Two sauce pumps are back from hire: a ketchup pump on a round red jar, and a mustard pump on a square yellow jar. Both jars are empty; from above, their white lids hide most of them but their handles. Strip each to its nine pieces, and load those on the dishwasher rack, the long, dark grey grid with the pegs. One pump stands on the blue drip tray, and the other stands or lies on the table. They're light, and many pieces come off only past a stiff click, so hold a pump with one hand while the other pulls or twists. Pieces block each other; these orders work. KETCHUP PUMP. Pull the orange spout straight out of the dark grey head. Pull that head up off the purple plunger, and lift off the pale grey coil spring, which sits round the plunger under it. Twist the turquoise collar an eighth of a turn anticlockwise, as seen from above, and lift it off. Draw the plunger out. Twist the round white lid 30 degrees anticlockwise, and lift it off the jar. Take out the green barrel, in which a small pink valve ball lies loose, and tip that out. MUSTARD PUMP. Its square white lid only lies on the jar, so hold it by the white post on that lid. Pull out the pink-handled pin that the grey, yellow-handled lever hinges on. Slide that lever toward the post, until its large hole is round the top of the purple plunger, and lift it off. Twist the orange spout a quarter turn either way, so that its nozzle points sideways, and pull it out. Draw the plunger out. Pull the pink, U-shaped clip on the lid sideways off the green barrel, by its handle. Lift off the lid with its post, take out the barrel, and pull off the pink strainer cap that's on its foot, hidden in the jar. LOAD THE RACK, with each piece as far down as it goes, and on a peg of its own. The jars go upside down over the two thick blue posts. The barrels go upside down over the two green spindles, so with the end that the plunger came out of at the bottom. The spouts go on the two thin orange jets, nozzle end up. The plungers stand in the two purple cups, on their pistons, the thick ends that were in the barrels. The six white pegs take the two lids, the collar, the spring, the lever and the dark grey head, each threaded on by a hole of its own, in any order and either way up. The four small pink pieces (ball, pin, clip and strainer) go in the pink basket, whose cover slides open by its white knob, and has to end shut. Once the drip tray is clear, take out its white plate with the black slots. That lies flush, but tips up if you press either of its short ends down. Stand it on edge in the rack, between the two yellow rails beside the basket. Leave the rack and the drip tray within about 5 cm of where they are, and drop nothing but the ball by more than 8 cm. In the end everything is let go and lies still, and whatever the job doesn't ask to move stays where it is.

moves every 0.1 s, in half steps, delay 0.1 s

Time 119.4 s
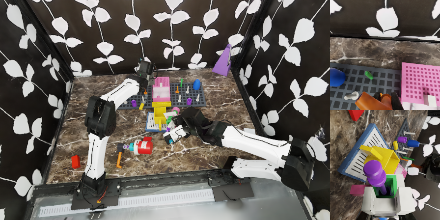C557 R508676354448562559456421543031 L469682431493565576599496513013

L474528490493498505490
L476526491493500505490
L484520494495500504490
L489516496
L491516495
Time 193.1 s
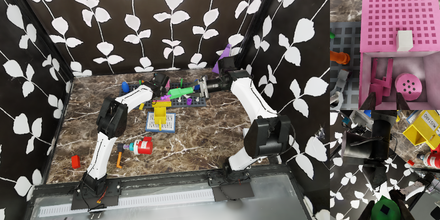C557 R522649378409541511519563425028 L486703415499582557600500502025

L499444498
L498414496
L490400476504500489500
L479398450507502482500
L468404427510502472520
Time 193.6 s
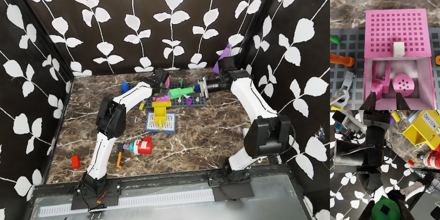C557 R522649378409541511519563425028 L486696414500583556600499501025

L471398432518502462520
L480402448524500459511
L488406446528500453500
L493406438527502447500
L502400429529502442500
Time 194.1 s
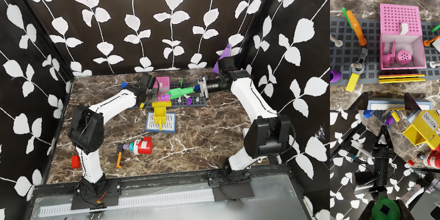C557 R522649378409541511519563425028 L478685398515578560598482499044

L514386435532502438500
L521382439534502437500
L527388436532504438500
L525394431530504439500
L529394426529506440500
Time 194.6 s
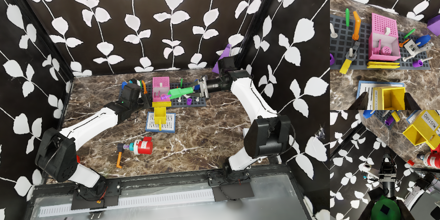C557 R522649378409541511519563425028 L476672384534563570590456496044

L530390424530508437500
L529390425530506437500
L538390427528506438500
L548392429528506438500
L553392436528504438500
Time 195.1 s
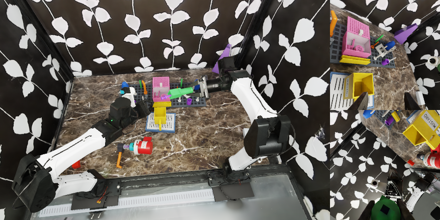C557 R522649378409541511519563425028 L481657367555535576569429483044

L551396441526502439500
L536404456523498447500
L521412469520496455500
L504430483515494465500
L496446491511494476500
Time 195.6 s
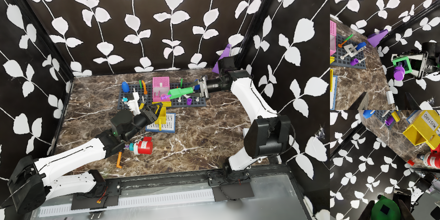C557 R522649378409541511519563425028 L491646357564511576548417472044

L493462494507496482500
L492468492505498487500
L494474492504500489500
L496476491504500489500
L497478493503500492500
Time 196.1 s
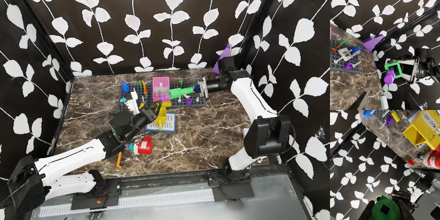C557 R522649378409541511519563425028 L491643357563506578544415471044

L499486494
L499494498
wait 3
L508500508502498499500
L515500515
L526500524502496499500
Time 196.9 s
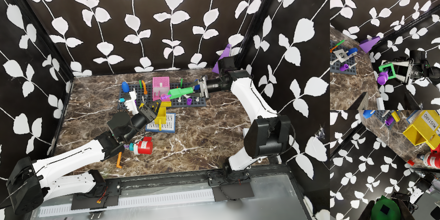C557 R522649378409541511519563425028 L490640356563502578540414470044

L530500529502494499500
L530488529503494497500
L522478525507494495500
L514478518507496495500
L513480516505498496500
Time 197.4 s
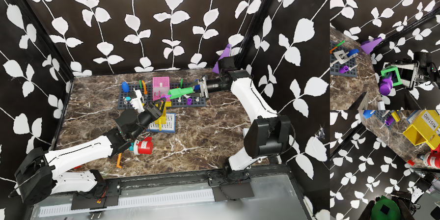C557 R522649378409541511519563425028 L495642361560502580542414471044

L513484516
L517486519
L518490521
L515492520
L512492517
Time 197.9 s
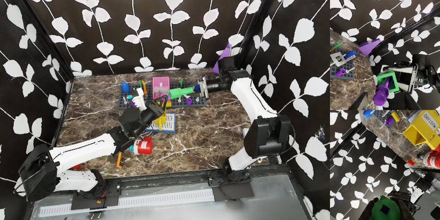C557 R522649378409541511519563425028 L497641363560501580541414470044

L508490514
L507490510
L506490508
L506492508
L504492509
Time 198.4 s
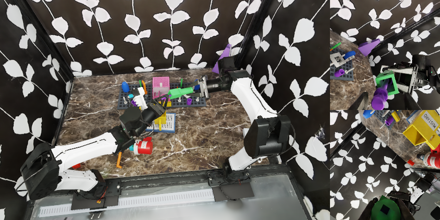C557 R522649378409541511519563425028 L498641363560500580540414470044

L503494507
L502498506
hold
hold
hold
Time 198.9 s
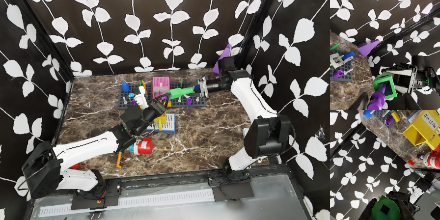C557 R522649378409541511519563425028 L499640364560500580540414470044

hold
hold
hold
L500500500500498500460
L500500500500498500460
L500500500500498500477
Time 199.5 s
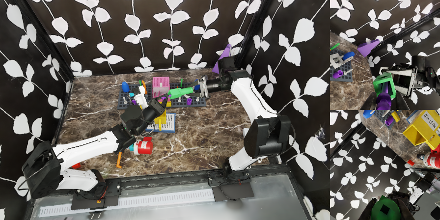C557 R522649378409541511519563425028 L499640364560500580540414470023

L500500500500498500485
L500500500500498500485
L500500500500498500485
L496498500499502503490
L491496499497506503490
L488494497497508503490
L482494495497506503490
L476492491497506503490
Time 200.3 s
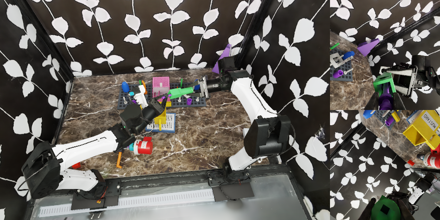C557 R522649378409541511519563425028 L498640365561501579540414470017

L476492489
L476494491
L477496488
L476496489
L473496488
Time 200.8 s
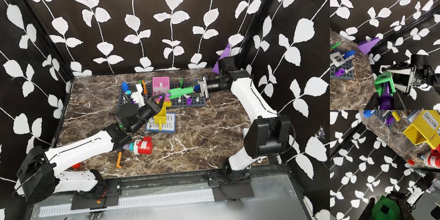C557 R522648377409540511519564425028 L496638364563503578541414470017

L472498486
L470498487
L473500488
L476500489
L475500487
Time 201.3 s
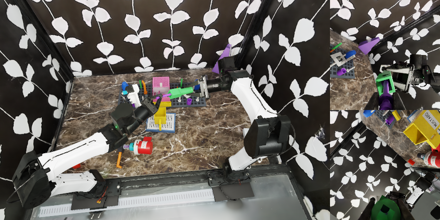C557 R522648377409540511519564425028 L493637362563503578541414470017

L473498488
L470498487
L472498486
L475500487
L475498487
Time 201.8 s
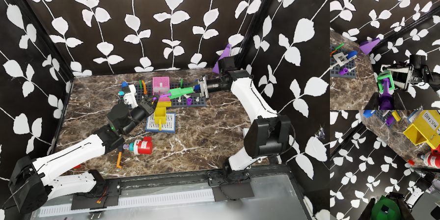C557 R522648378409540511519564425028 L490637361563503578541414470017

L475498487
L475498487
L474498485
L472496486
L477498488
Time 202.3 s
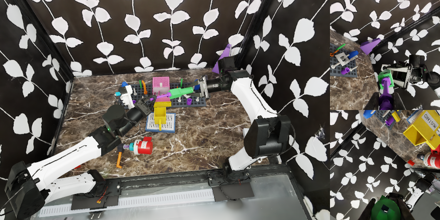C557 R522649378409541511519564425028 L487636359563503578541414470017

L480498489
L482502488
L486510488
L490514491
L494522492494504502490
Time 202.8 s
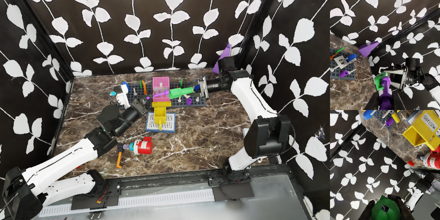C557 R522649378410541512519563425028 L484632359562500578540414468017

L495524493493504503490
L497524493493504503490
L497524493493504503490
L497522493494502502490
L498516496
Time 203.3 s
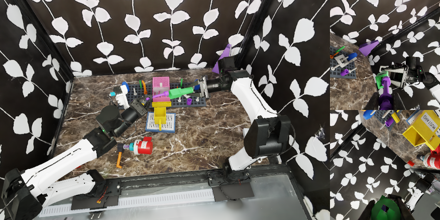C557 R522649378410541512519563425028 L483634358563501578540414469017

L499510498
hold
hold
hold
hold
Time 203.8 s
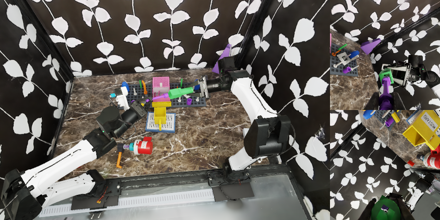C557 R522649378409541511519563425028 L483635358563503578541414470017

hold
R499502507504498494490 L495504509498500505490
R500504515508498488490 L490510517494502511490
R500508535516498476490 L478526535486502523490
R501510552524498466490 L475532548482506534490
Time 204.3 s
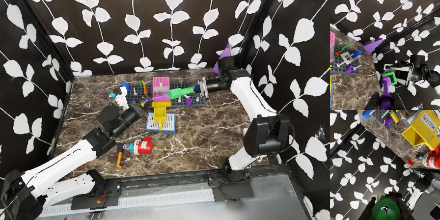C557 R522649379410542511521563425028 L481637359562507578543414473017

R503514562531498456490 L474540557479508542490
R506520565531498452490 L478552555477512547490
R511524565532500449490 L478562551473516549490
R513526566532500449490 L476564550471516549490
R513526566534500446490 L473562549471516549490
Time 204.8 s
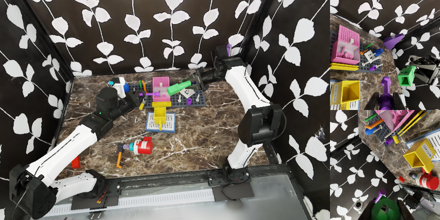C557 R521651390421559516538568437028 L474645372558532575562423486017

R515524570534500446490 L471562549474516550490
R516524572535500446490 L469564548472516551490
R517522571535500446490 L466564547472514551490
R520520572535500446490 L461564547471514549490
R519518575535500446490 L460564548471514549490
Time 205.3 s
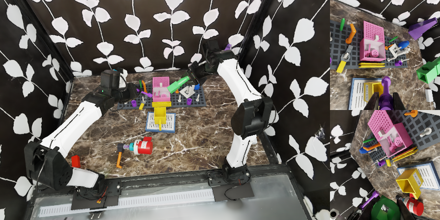C557 R520655401439574527558565451028 L467655385549560564580441494017

R520516576535502446490 L455566548470512552490
R520516576535502446490 L453566548470510552490
R522514577535502446490 L450566546469510555490
R523510579538502447490 L445566545469508555490
R523508579538502447490 L443568544467508555490
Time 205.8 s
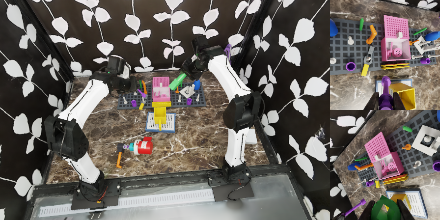C557 R520659412460583539576554464028 L461664397534580550593463497017

R522504582541502448490 L441570541467508555490
R519498590542502447490 L441572536466508552490
R518492592545502448490 L442572527467508549490
R519488594547502447490 L452572510473506538490
R518488592548504449490 L463572494478504529490
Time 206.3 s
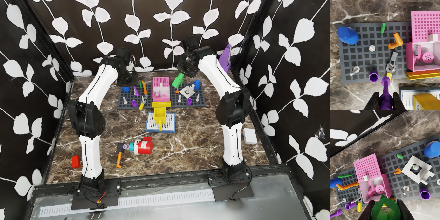C557 R521664423482584551590535475028 L455674410513592536599488497017

R519484594548504449490 L471558484485504520490
R517480595548504449490 L480546489489502516490
R515472576541506463490 L484538494492502512490
R517472569538506466490 L488520503498502510490
R514472564537506469490 L491516504499502507490
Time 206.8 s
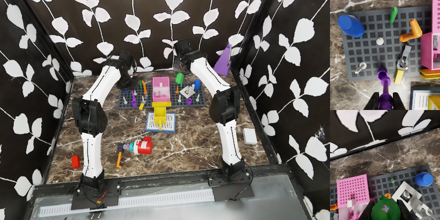C557 R522668435500576564598514483028 L452682408506595529600495496017

R513474560534506472490 L490514502497502508490
R510488548528506479490 L490516502497502508490
R509494535523508483490 L489514500497502508490
R508498529521508489490 L491514499496500506490
R508498525518508490490 L494514501
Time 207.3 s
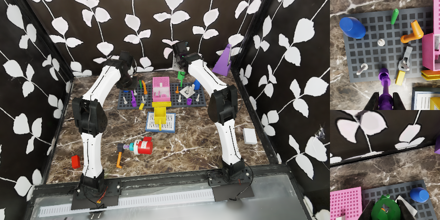C557 R523669441507569572599504486028 L451682408504595530600497495017

R508492523517508493490 L496512500
R507488521517510495490 L497506499
R506494519517510495490
R507496517515510494490 L500492500
R507488517514508496490 L500492500
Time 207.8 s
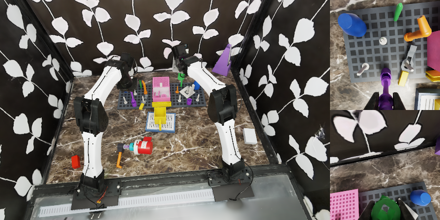C557 R523672441508568573599502486028 L450684408502596528600499496017

R508476518516508497490 L500496500
R507476517515508496490 L502496499
R509480516514508496490 L502496499
R508478514514510496490
R507482512512508497490 L502496499
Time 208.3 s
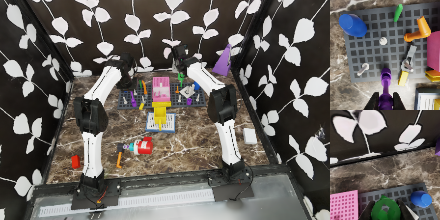C557 R523672442509567574599502486028 L450684408502596528600499496017

R506486508507506497490 L502496499
R504492505506504498490
R503496501
hold
hold
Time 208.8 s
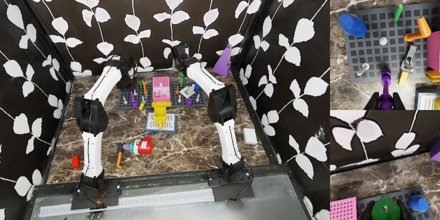C557 R524670444513563577598501483028 L450684408502596528600499496017

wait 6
L500500500
L500502500
L500508500
L502514499
L502520499
L503518501
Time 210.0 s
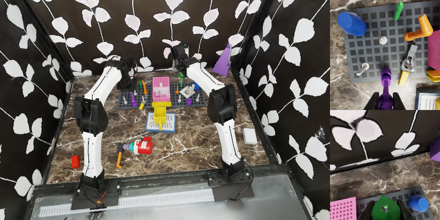C557 R524670444513563577598501483028 L450686408502596527600499496017

L502510506
L500500500500500500490
L500500500
hold
hold
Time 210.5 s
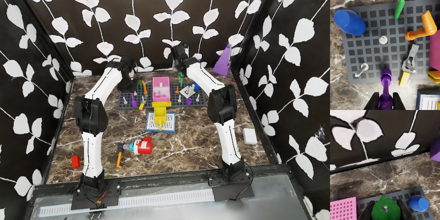C557 R524670444513563577598501483028 L450687408502596527600499496017

hold
hold
hold
L501504502
L500506500
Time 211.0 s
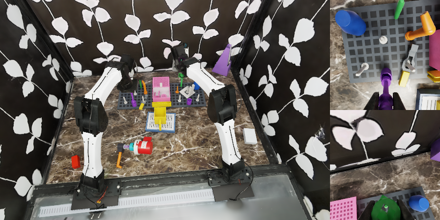C557 R524670444513563577599501483028 L450686408502596527600499496017

L500506500
L500508500
L500506500
R500502500 L500506500
R500506500 L500506500
R500512500 L500506500
R500514500 L500506500
R499508503 L500506500
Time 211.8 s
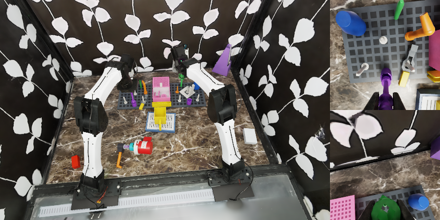C557 R524672443513564575599500483028 L450686408502596527600499496017

R496502506 L500506500
R495498509508502503490
R496498506508502503490
R496500506507502501490
R499502507507502501490
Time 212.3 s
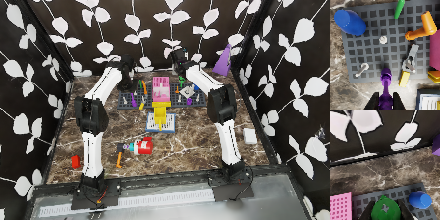C557 R524676442513565574599499483028 L450687408502596527600499496017

R499500509508502503490
R499502507508502503490
R499502507508502503490
R499498507507502501490
R499496509507502501490
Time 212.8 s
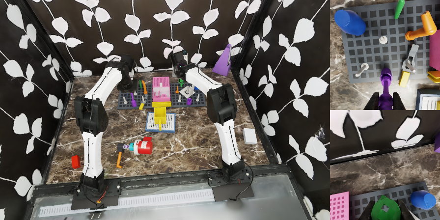C557 R524681442513565574599499483028 L450687408502596527600499496017

R499498509507502501490
R499504509507502501490
R499506509507502501490
R499506509505502502490
R499508509505502502490
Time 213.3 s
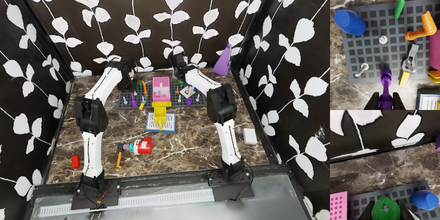C557 R524683442513565575599499483028 L450687408502596527600499496017

R499508509505502502490
R499512509505502502490
R499514507
R499518507
R499520507
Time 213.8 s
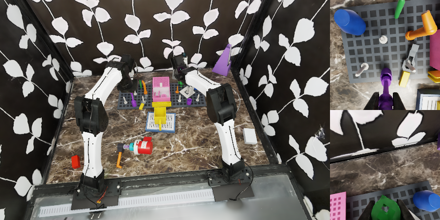C557 R524685442513564575599500483028 L450687408502596527600499496017

R499522507
R499524507
R499520509
R499522509
R499526509
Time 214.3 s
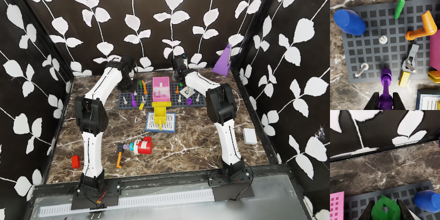C557 R524687442513564576599500483028 L450687408502596527600499496017

R499528509
R499526509
R499522509
R499520509
R499520509
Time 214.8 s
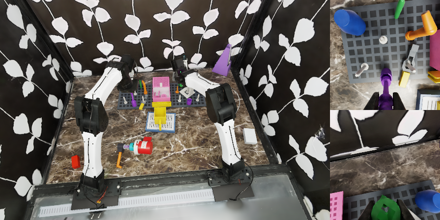C557 R524688442513564576599500483028 L450687408502596527600499496017

R499520509
R499520507
R500518504
R501510502
hold
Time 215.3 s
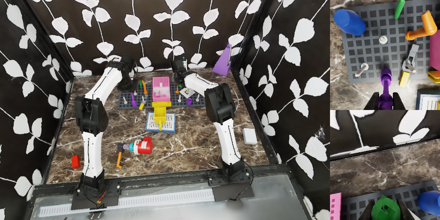C557 R523690443513564576599501483028 L450687408502596527600499496017

hold
hold
R502498499500502500514 L500492500
R502498499500502500513 L500488500
R502498499500502500511 L500474500
L500462500
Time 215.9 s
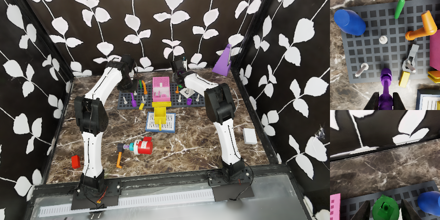C557 R523690443513563576598500482039 L450687408502596527600499496017

R499488492 L499462498
R497478484 L499468494
R496464476 L498484490
R495456469 L499492492
R498444466 L499496492
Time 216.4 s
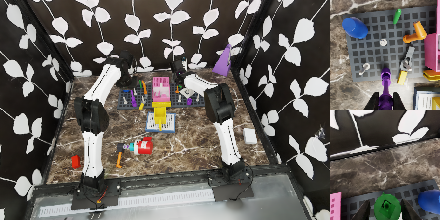C557 R523691442514564576598500482039 L450681409502596528600499496017

R500436470 L499496494
R503438472 L498494496
R505450476 L499494498
R505460476 L500494500
R505462476
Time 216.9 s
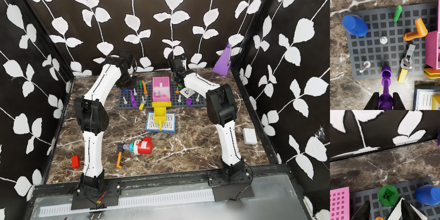C557 R522685439514563576598501482039 L450681408502596527600499496017

R504460474
R503456477
R504458479
R504462483
R504468485
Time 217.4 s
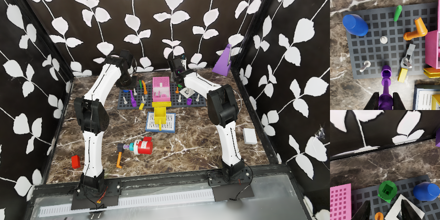C557 R522683437514564576598500482039 L450681408502596526600499496017

R505470487
R505468487
R505468487
R504472489
R501482493
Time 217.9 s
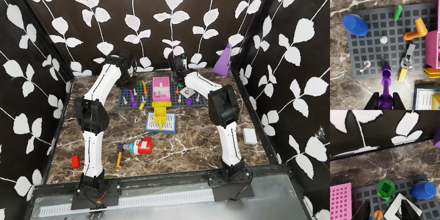C557 R522680436514563576598500482039 L450681408502596526600499496017

R500498496
R499508498
R500508500
R501506502
R499504503
